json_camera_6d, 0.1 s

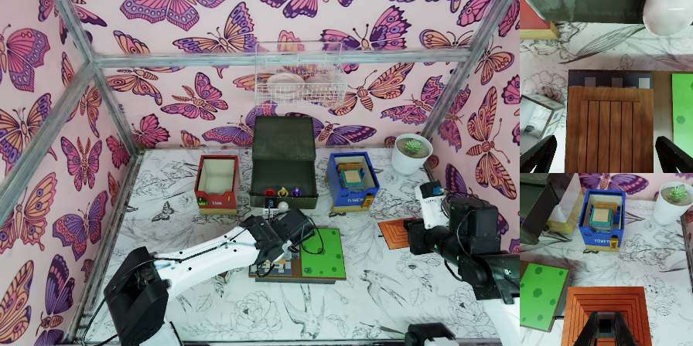R 356 121 714, -10 -15 98, 99 -13 8, 16. L 27 190 828, 2 16 99, 100 2 -2, 92. Camera 906, -1 -64 -77
{"right": {"position": [0.356, 0.121, 0.714], "rotation": [-0.112, -0.981, -0.157, 0.989, -0.126, 0.083], "gripper": 0.016}, "left": {"position": [0.027, 0.190, 0.828], "rotation": [0.018, -0.987, 0.160, 1.000, 0.015, -0.019], "gripper": 0.092}}

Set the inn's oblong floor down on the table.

{"right": {"position": [0.355, 0.120, 0.714], "rotation": [-0.112, -0.981, -0.158, 0.989, -0.126, 0.083], "gripper": 0.010}, "left": {"position": [0.030, 0.190, 0.829], "rotation": [0.023, -0.986, 0.165, 0.999, 0.018, -0.034], "gripper": 0.093}}
